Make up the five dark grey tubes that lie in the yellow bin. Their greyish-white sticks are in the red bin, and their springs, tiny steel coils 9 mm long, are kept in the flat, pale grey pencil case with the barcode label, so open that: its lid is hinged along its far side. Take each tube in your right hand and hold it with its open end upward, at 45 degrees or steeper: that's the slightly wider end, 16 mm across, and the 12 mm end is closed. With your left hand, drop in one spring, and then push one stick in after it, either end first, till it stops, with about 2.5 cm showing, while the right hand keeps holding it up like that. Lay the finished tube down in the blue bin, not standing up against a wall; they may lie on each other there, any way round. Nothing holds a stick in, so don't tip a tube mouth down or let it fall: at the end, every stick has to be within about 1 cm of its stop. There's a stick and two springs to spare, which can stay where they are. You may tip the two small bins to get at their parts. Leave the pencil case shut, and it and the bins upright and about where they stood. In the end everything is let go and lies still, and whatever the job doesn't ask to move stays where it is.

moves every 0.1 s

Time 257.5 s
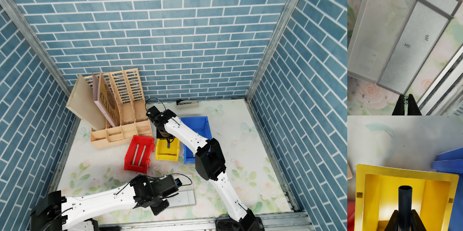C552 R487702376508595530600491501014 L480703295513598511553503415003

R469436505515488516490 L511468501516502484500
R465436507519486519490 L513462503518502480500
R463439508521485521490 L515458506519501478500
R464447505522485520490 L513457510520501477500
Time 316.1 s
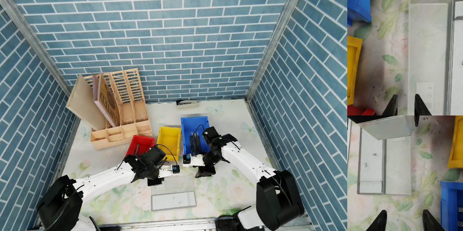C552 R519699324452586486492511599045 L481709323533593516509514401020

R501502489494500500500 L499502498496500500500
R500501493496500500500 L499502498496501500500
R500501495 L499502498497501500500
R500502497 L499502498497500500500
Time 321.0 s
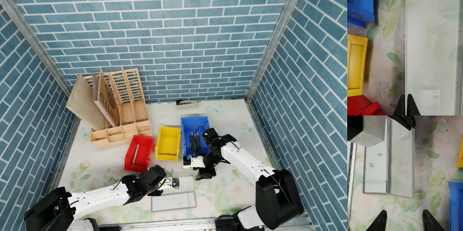C552 R519700321452586482491516598045 L480712321531584545507545411001

L500471505531494498499
L500470504532494498499
R495505500 L500471502531495498499
R490509499500501500500 L500472499531495498499
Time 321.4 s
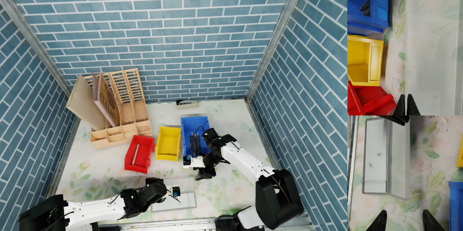C552 R519700321452586482492516598045 L480708318529567568505570429001

R485514499 L499480498526496499499
R482515499 L499487498521496500499
R483514501 L498492499515497501499
R488509503503502501500 L498494501511497501499
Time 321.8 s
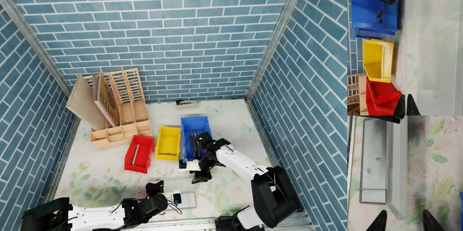C552 R515705319452586481492517598045 L481706316528555579504581442001

R490507503503501501500 L497496503507497500499
R490506503 L496497503504497500499
R490505502 L496497503503497500499
R491506501 L497498503502497500499
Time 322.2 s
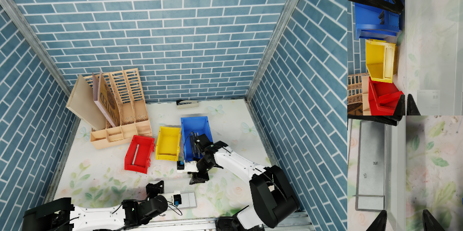C552 R513707319451586482493516598045 L481706316529553580504583444001

R492507500 L497498503502497500499
R493506499501499500494 L497498503502497500499
R495504497501499500494 L497498502
R496502499 L498498501
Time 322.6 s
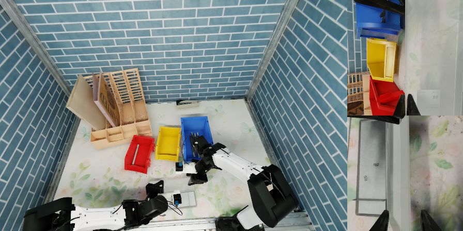C552 R511709318452586482492517598039 L480705316527552581504583445001

R497501499 L498499501
R497499501 L499499501
R498499501
R498499501
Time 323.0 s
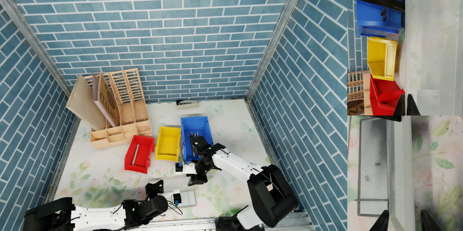C552 R511709318452586482493517598039 L480705316526552582505584446001

R498499501
R498499501
hold
hold
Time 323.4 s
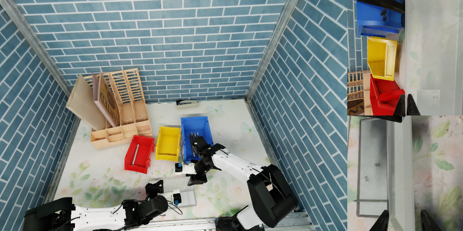C552 R511709318452586482492516598039 L480705317526551582505584446001

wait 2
R499499499
R499500497
R500501496500500501493
R501501495500500501493
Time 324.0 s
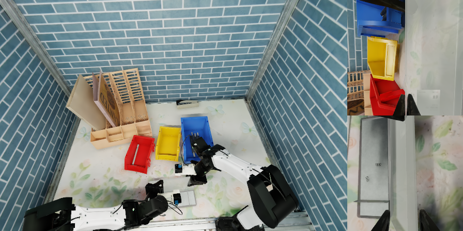C552 R510710317452586482492516598036 L480705317526551582505584446001

R500500497
hold
R499498500
R499498500
R499498500
R499498500
hold
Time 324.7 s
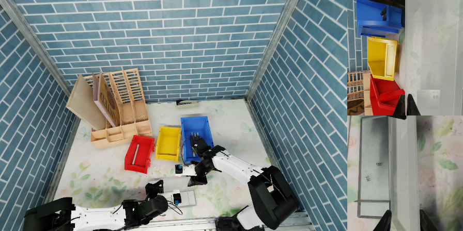C552 R511710316452586482492516598033 L480705317526551582505584446001

hold
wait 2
L500499500500500500514
L500499500500500500513
L499491496501499498510
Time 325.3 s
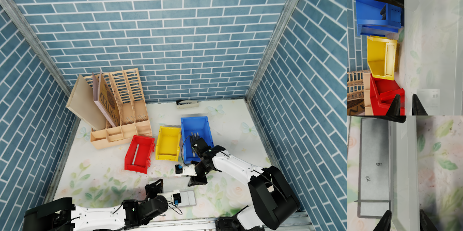C552 R511710316452586483492515598033 L480706317526552582505584446013

L499484493501499496500
L491479486500499498500
L484477481499500500500
R500499501503500499500 L474477482499500502513
